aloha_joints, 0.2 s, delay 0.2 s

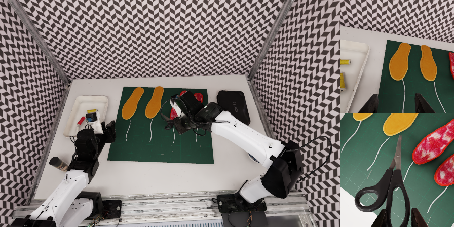R joints 41 89 78 -49 1 11, 299 -52 177, 38 31 -87, 50 -86 -8, 29. L joints -7 54 19 16 2 -12, 326 259 155, 93 -15 -33, -8 -97 22, 46. Camera -94 8 877, 54 -3 -84, -5 -100 1
[-0.124, 0.939, 0.326, 0.286, 0.038, -0.218, 0.50, 0.716, 1.547, 1.358, -0.850, 0.025, 0.195, 0.31]

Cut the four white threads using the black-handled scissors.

[-0.216, 0.787, 0.536, -0.292, 0.228, -0.424, 0.49, 0.806, 1.830, 1.788, -1.128, -0.105, 0.181, 0.00]
